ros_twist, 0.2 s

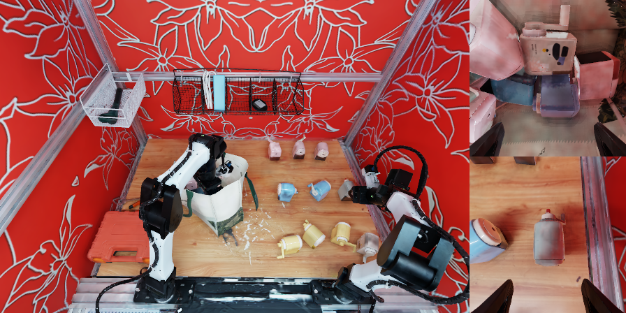R 333 -447 114, 60 1 -80, -1 -100 -2, 69. L 321 174 145, -11 8 -99, -80 -60 4, 91. Camera -135 67 880, 65 0 -76, 0 -100 0

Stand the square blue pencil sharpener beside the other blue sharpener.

right_twist: {linear: {x: -0.002, y: -0.001, z: 0.000}, angular: {x: 0.00, y: 0.00, z: 0.00}}
right_gripper: {position: 0.070}
left_twist: {linear: {x: 0.000, y: 0.000, z: 0.000}, angular: {x: 0.00, y: 0.00, z: 0.00}}
left_gripper: {position: 0.092}
